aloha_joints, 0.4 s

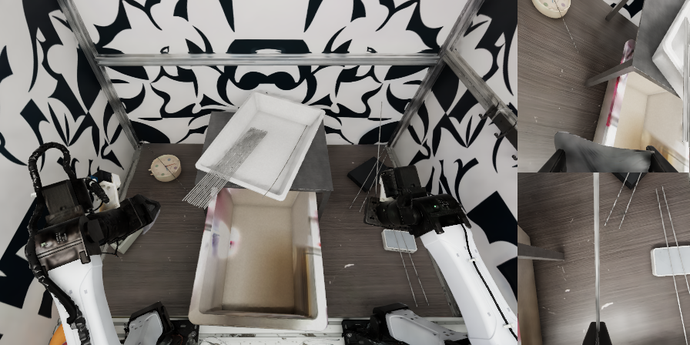R joints 11 65 74 -72 7 21, 254 -278 253, 47 -4 -88, -20 -98 -6, 2. L joints 25 56 81 -79 32 -9, 215 307 330, 66 -27 -70, 20 -83 52, 61. Camera -106 48 903, 61 -1 -79, 0 -100 1
[0.429, 0.975, 1.421, -1.374, 0.553, -0.152, 0.68, 0.194, 1.137, 1.295, -1.251, 0.127, 0.367, 0.02]

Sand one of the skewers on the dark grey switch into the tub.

[0.251, 0.866, 1.490, -1.290, 0.540, -0.378, 0.63, 0.420, 0.982, 1.268, -1.328, 0.166, 0.395, 0.00]
